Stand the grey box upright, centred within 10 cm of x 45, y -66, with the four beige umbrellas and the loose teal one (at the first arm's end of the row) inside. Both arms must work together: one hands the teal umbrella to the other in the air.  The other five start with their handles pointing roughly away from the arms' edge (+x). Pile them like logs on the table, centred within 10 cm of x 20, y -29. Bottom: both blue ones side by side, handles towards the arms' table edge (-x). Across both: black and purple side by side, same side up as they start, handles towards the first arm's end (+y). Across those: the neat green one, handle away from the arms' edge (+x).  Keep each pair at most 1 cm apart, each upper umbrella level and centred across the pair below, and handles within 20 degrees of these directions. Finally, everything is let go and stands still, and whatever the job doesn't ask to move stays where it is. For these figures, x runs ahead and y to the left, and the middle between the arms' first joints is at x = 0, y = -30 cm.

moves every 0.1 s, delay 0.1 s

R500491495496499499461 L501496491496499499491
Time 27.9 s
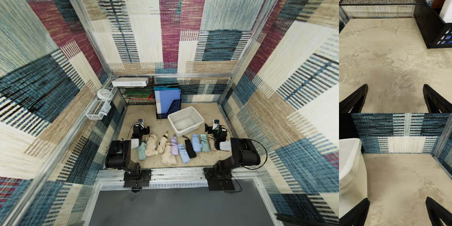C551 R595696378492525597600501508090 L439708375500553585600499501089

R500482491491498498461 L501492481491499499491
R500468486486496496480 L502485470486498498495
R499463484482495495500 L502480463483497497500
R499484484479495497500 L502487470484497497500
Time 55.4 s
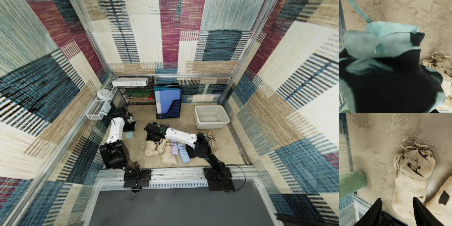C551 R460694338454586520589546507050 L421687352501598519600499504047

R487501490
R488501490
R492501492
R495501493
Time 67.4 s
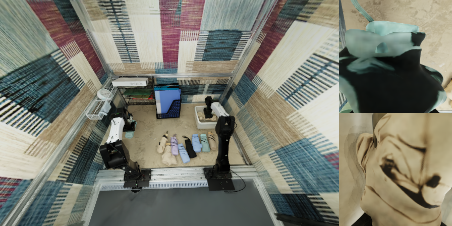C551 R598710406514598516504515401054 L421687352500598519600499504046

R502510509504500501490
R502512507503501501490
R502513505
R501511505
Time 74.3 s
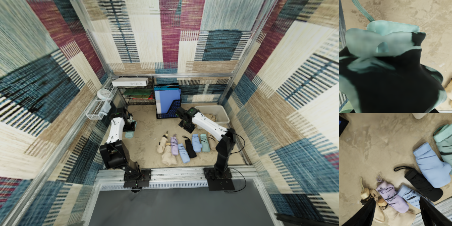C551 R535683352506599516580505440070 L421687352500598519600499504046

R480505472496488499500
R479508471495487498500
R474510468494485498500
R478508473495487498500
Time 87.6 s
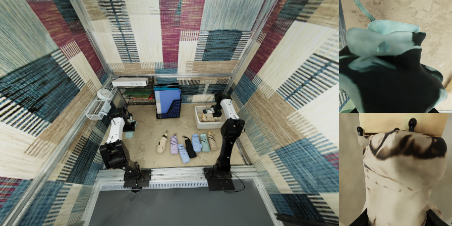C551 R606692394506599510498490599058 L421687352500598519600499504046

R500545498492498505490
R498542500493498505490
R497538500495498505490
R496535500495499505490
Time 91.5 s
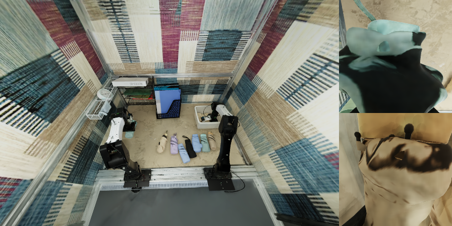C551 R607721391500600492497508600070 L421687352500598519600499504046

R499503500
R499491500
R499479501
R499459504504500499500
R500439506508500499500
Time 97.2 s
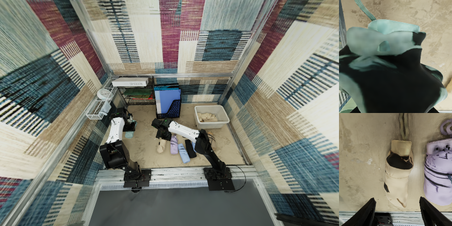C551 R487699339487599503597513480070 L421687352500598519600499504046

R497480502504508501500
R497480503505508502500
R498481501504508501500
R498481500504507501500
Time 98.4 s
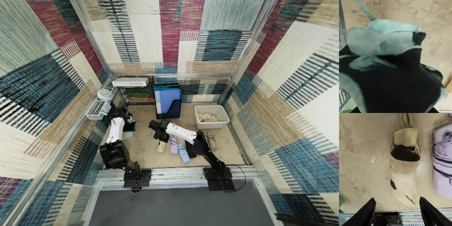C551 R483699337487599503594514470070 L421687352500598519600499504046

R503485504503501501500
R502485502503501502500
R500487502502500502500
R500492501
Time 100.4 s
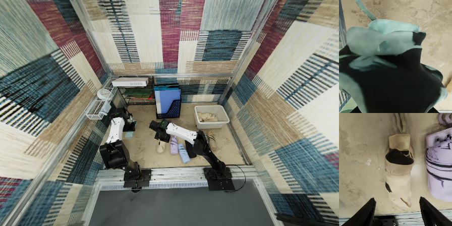C551 R486702337491600505596510472070 L421687352500598519600499504046

R500539502496498494500
R500536502497499495500
R500532502497499495500
R500527502497500496500
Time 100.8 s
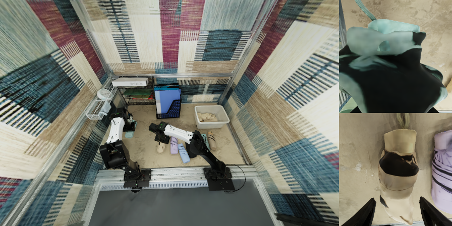C551 R485710337496600502596505474070 L421687352500598519600499504046

R501525502497500496500
R500523502498500497500
R500521502498500497500
R500520502498500497500
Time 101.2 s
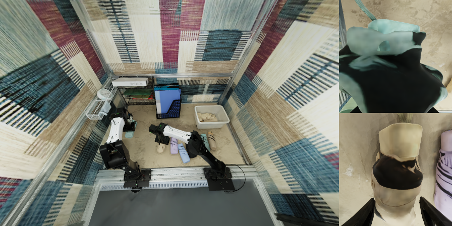C551 R486714337498600501597502474070 L421687352500598519600499504046

R501522502498501497500
R501523502498501497500
R501519503498501497500
R502517502498501497500
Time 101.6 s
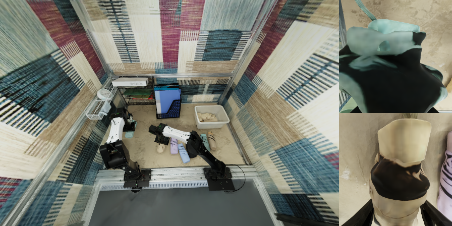C551 R485717337499600501597501474070 L421687352500598519600499504046

R502516502498500497500
R501513502498500498500
R501511502
R501511502
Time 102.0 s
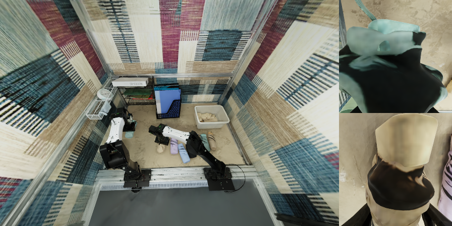C551 R485718337500600500597500474070 L421687352500598519600499504046

R501510500
R501506501
hold
R500498502
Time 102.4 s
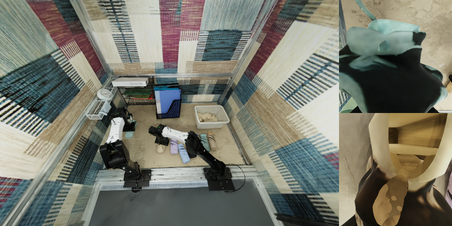C551 R485721337501600499597498475070 L421687352500598519600499504046

hold
hold
R502500499
R502500499
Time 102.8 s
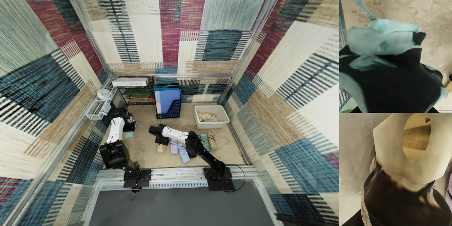C551 R485721337501600499597499474070 L421687352500598519600499504046

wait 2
R501500499500500499463
R501501499500500499463
R501501499500501499481
R501501499500500499487
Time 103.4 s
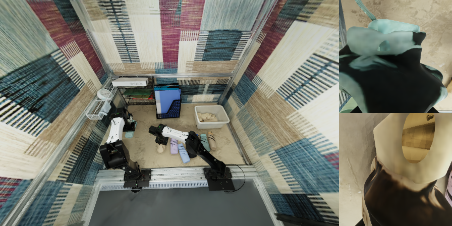C551 R485721337501600499597499474047 L421687352500598519600499504046

R501500499500500499488
R501500500500500499488
R501493500501500500490
R500485500501501502490
R500470500503500504490
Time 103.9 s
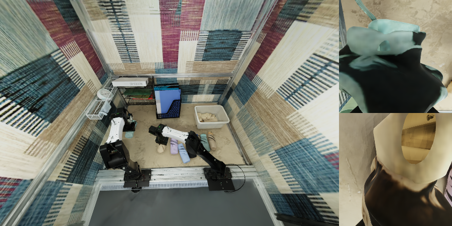C551 R486721337501600498597498474047 L421687352500598519600499504046

R499455501504500507490
R501437503506501511490
R501421506509502515490
R499430506509502514490
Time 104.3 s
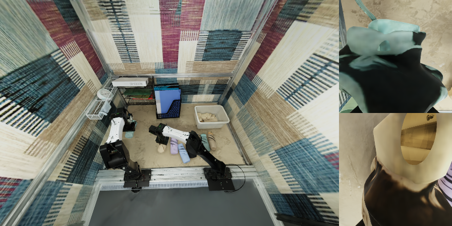C551 R487716336500600499597499474047 L421687352500598519600499504046

R509433513509506513490
R520441519508509511490
R536443529508515508490
R545437536509518509490
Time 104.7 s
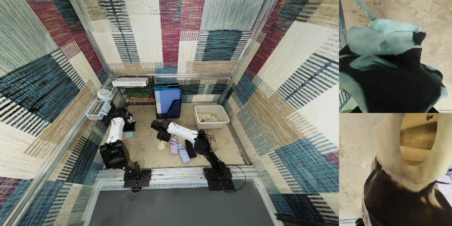C551 R490700339492600504595509470047 L421687352500598519600499504046

R549434539511520509490
R551435538511520509490
R545445532510518508490
R540455527508516507490
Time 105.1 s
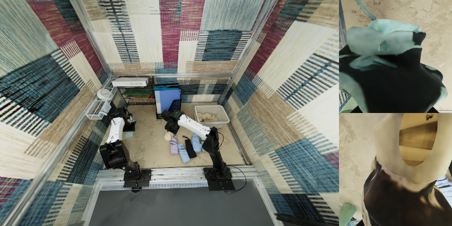C551 R506685352489599512587516453047 L421687352500598519600499504046

R535462523507514506490
R524470515506510505490
R525472517507510505490
R528471520508511506490
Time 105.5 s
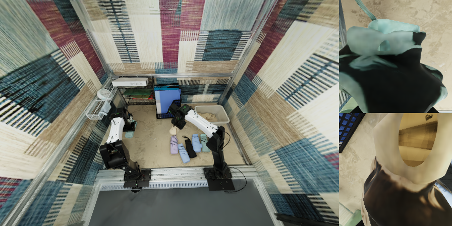C551 R518680358491599515579516441047 L421687352500598519600499504046

R534470524509513507490
R528472521509511507490
R528475521509512507490
R527479523509512506490
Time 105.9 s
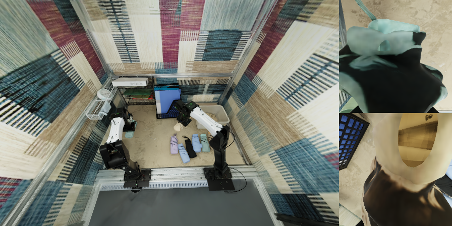C551 R528677364492598517571517432047 L421687352500598519600499504046

R531481526509513506490
R526481524510511506490
R527480525511511507490
R527479525511512507490
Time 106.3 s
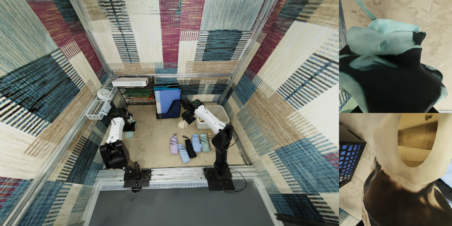C551 R538678370494598517563517424047 L421687352500598519600499504046

R531478529512513507490
R525478525511511507490
R526479525511511507490
R526479525511511507490
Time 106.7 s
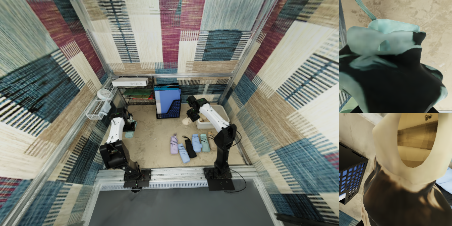C551 R549679377495598520552519417047 L421687352500598519600499504046

R529480528511513507490
R524480524511511506490
R525480526511511506490
R525481528512511506490
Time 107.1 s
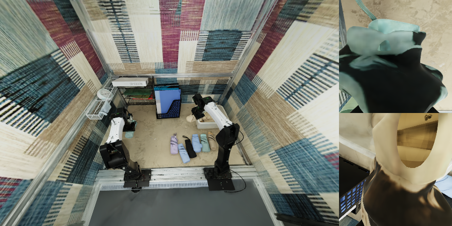C551 R560678383496597522541522412047 L421687352500598519600499504046

R529482532512512506490
R523483530512510506490
R524484532511511506490
R524487534511511506490
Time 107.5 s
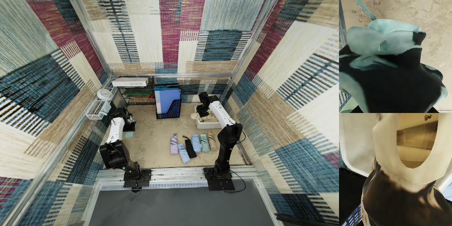C551 R570678388497597526530525408047 L421687352500598519600499504046

R528488537511512506490
R524488532511510505490
R525489532510510504490
R525490533510510504490
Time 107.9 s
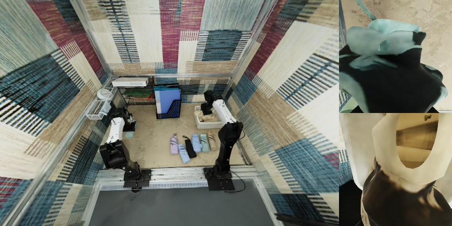C551 R580679395498596528518527406047 L421687352500598519600499504046

R526492534510511505490
R526503530507510504490
R524512528505508503490
R513508525505505503490
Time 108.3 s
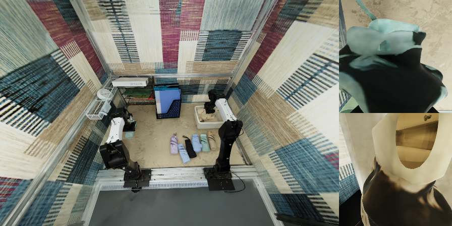C551 R589683401499596528508528404047 L421687352500598519600499504046

R507514523504502502490
R505517521503501502490
R504514519504501501490
R506519520503501501490
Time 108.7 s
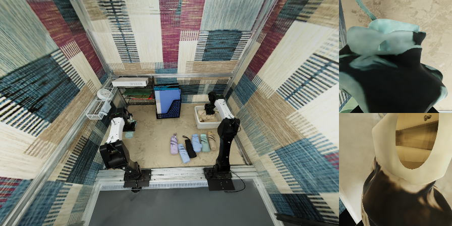C551 R592692403499598521504521402047 L421687352500598519600499504046

R505518520503500501490
R505518519503500501490
R503508518505500501490
R502503518506499501490
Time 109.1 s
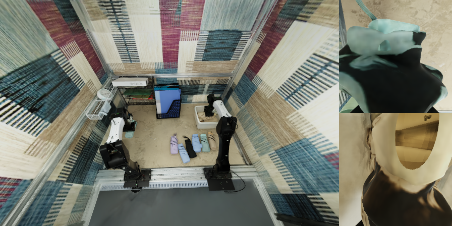C551 R594703405499599515503515401047 L421687352500598519600499504046

R501499518507499501490
R501501518507499501490
R501502517506500501490
R501501516506500500490
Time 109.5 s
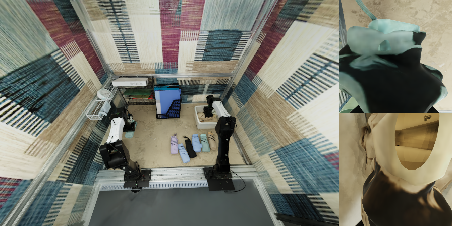C551 R594707406499599514503514401047 L421687352500598519600499504046

R501499516506500500490
R501497516507500500490
R501499516507500500490
R501501516506500500490
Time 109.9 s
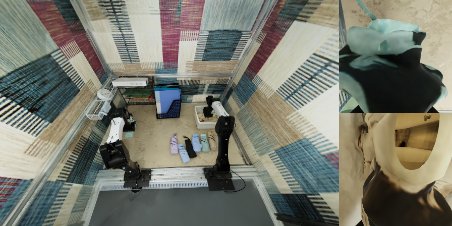C551 R594709406499599513503513401047 L421687352500598519600499504046

R501501515506500500490
R501501514506500500490
R501500514506500500490
R501499513506500500490
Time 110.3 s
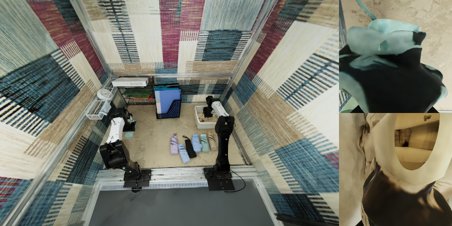C551 R594709407499599513503513401047 L421687352500598519600499504046

R501499513506500500490
R501499513506500500490
R501499511505500500490
R501500509504500500490
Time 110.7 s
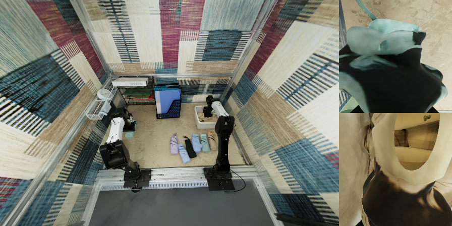C551 R594709409499599516503516401047 L421687352500598519600499504046

R501500506
R501501503
R501502499
R500502496
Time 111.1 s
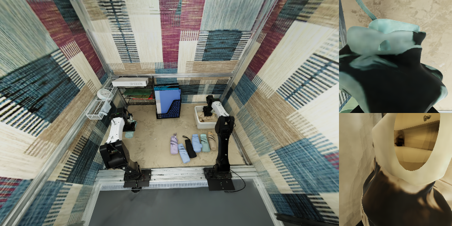C551 R594709411499598520503520402047 L421687352500598519600499504046

R500502495
R500501495
R500501495
R500501495
R500500496
R500500496
R500499497
R500500497498499500518
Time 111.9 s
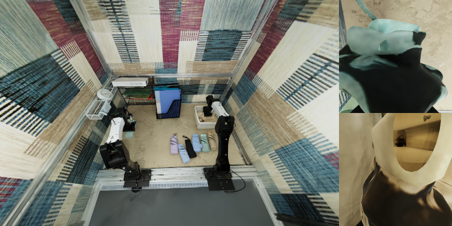C551 R594709412499598520503520402047 L421687352500598519600499504046

R500500497498499500518
R499499498499500500513
R498499502
R498498504
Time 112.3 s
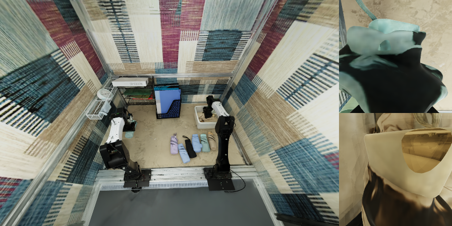C551 R595710410499598517504517402063 L421687352500598519600499504046

R498498505
R498486502
R499475499504500500500
R500461497506500500500
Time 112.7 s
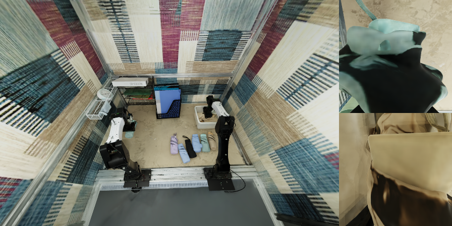C551 R595709410499598518504518402063 L421687352500598519600499504046

R500450494508500500500
R500440493510500500500
R499432493512499501500
R498432491512499501500
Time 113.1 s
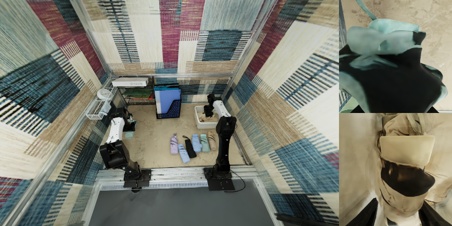C551 R595701409499598521504521402063 L421687352500598519600499504046

R497436490511498501500
R494439487510495502500
R490438485510491504500
R490448486509491504500
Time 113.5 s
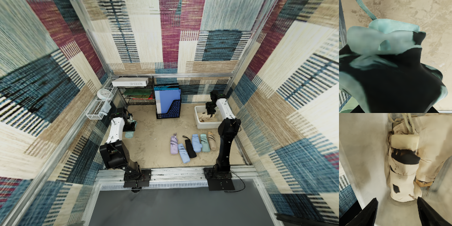C551 R594687406497596528505528404063 L421687352500598519600499504046

R484453482508486506500
R478458477506482508500
R473464472506478510500 L509495499501502495490
R470470468506475512500 L519491499501503491490
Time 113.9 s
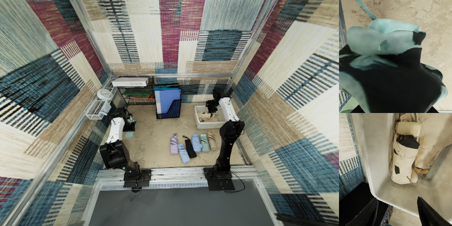C551 R589676401487594531516533407063 L421687352501598519600499504046

R469478467507474512500 L532485498501505484490
R469482470509474513500 L542478499502506480490
R476484481509481510500 L536479500503505482490
R477483485512482510500 L540479499503506480490
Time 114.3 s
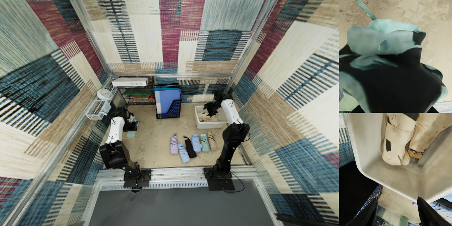C551 R581674391470592525532535412063 L427684352512597519599487501046

R476483486514481511500 L544478497503506478490
R479484486513483509500 L539478497503505481490
R477482486514482510500 L543475498504506479490
R475482485516482511500 L546473497505506477490
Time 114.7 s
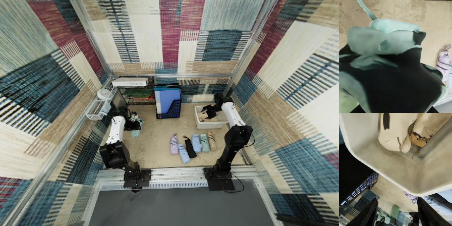C551 R575675385457587524542542419063 L437680351529594519596471495046

R477484486514484510500 L541474497504505479490
R476484484516483511500 L544472497505505478490
R474483485518482512500 L546470497505505476490
R476484485516484511500 L541472498505504479490
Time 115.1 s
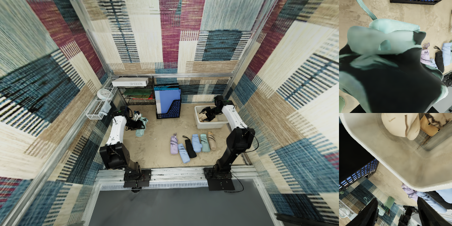C551 R570675380446581523548551429063 L448676351545587520589456489046

R474482485518484512500 L544472497505504477490
R471482484520483513500 L547471497505505475490
R475484485517485511500 L541475497505504477490
R473482484519484513500 L545480496505505475490
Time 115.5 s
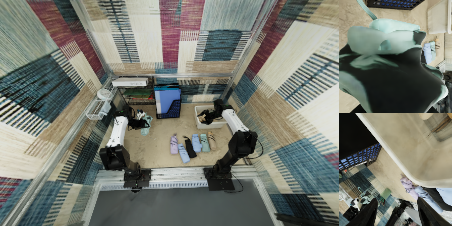C551 R564676373436574521551562440063 L459670351560578521580443483046

R472482483522483514500 L548483496505505473490
R476484484519486512500 L539485498504504477490
R474481483521486513500 L542484499506505475490
R472480484523485515500 L545484501508504473490
